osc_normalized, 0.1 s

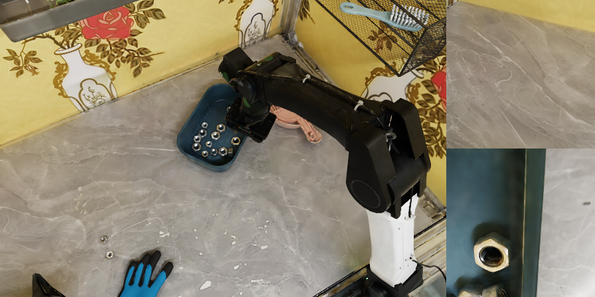R 438 -228 83, 11 8 -99, -81 -57 -14, 40. L 319 331 118, 96 17 -20, 20 -97 14, 90. Camera 124 -14 744, 41 -20 -89, -47 -88 -2

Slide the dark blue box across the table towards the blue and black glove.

[0.001, 0.000, -0.015, 0.001, 0.001, -0.013, 0.09, 0.000, 0.000, 0.000, 0.000, 0.000, 0.000, -1.00]
